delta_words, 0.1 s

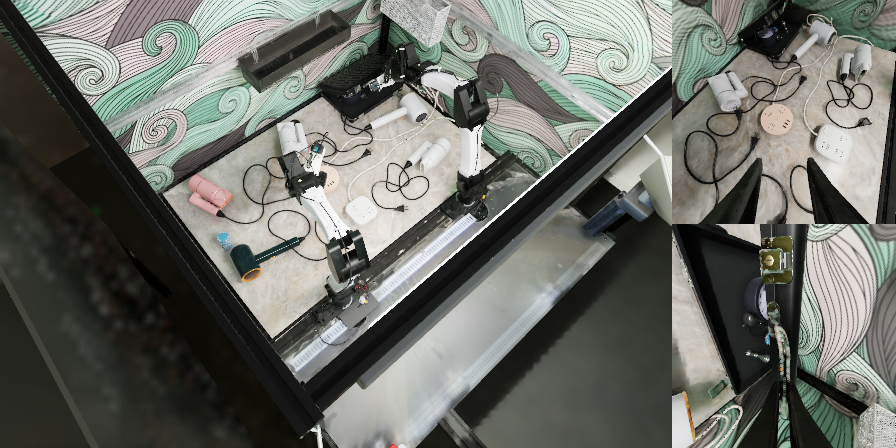R 194 1229 1278, -49 65 59, -42 -76 49, 9. L -47 1170 775, 28 68 68, 93 0 -37, 44. Camera 1401, 1 89 45, 100 -1 0

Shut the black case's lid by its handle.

R right 14 down 40 near 14 tipnear 10 tipright 9 close 9 L right 0 tipaway 0 open 1
